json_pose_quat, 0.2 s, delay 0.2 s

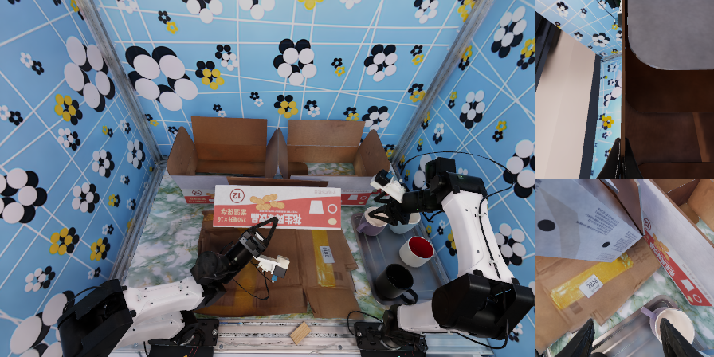R 295 -260 264, 33 58 -74, 86 -50 -1, 58. L 207 49 317, 60 -70 39, 54 -1 -84, 3. Camera -124 62 886, 64 1 -76, 2 -100 1
{"right": {"position": [0.295, -0.260, 0.264], "rotation": [0.184, -0.811, -0.462, -0.309], "gripper": 0.058}, "left": {"position": [0.207, 0.049, 0.317], "rotation": [0.443, -0.084, 0.546, -0.706], "gripper": 0.003}}

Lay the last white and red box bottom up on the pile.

{"right": {"rotation": [0.184, -0.810, -0.462, -0.309], "gripper": 0.059}, "left": {"position": [0.200, 0.052, 0.297], "rotation": [0.450, -0.082, 0.551, -0.698], "gripper": 0.000}}
